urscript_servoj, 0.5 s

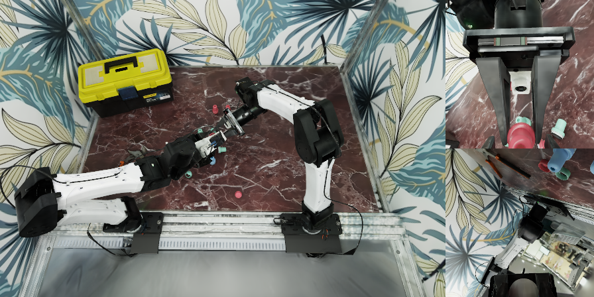R joints 29 115 87 -60 -69 59, 261 22 167, -44 83 -35, -64 -56 -52, 24. L joints -60 63 32 8 -25 26, 236 33 187, 77 -51 -39, -64 -55 -54, 37. Camera -159 -24 879, 46 2 -89, 1 -100 -2
servoj([0.5073, 1.9997, 1.5270, -1.0438, -1.2061, 1.0296]) # right
rq_move(188) # right
servoj([-1.0524, 1.1033, 0.5527, 0.1385, -0.4439, 0.4490]) # left
rq_move(151) # left

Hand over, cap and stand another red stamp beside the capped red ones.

servoj([0.5072, 1.9997, 1.5270, -1.0437, -1.2064, 1.0276]) # right
rq_move(132) # right
servoj([-1.0509, 1.1045, 0.5545, 0.1397, -0.4375, 0.4536]) # left
rq_move(255) # left
